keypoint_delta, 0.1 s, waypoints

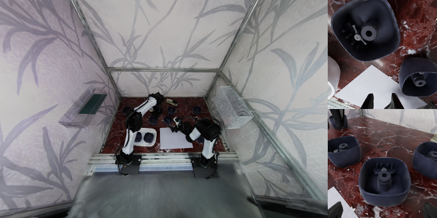R 104 802 469, -66 29 69, 72 -1 69, 93. L -40 744 497, 10 99 -10, 67 1 74, 23. Camera 867, 2 78 63, 100 -2 0

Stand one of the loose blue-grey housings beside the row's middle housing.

R487517513501501503503503501 L499501501498499495505499501
